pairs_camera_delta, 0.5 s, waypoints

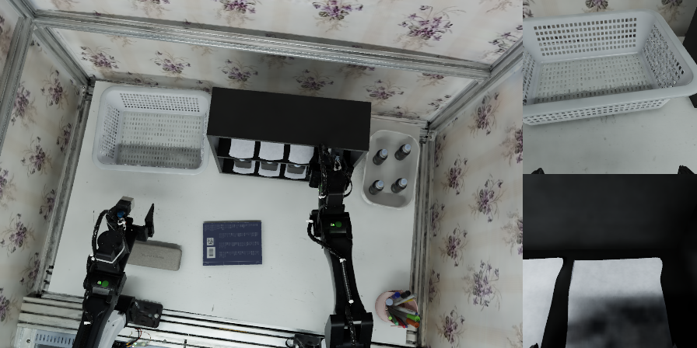R 187 -46 1298, 9 -75 66, 99 11 -1, 74. L -339 87 1297, 17 -77 61, 98 19 -4, 74. Camera 1481, 1 -23 -97

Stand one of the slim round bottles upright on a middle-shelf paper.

R: position x=+0 y=+3 z=-17 rotation rx=+1.3 ry=+0.1 rz=+0.0 grip=-1 | L: position x=+0 y=+0 z=+0 grip=-1
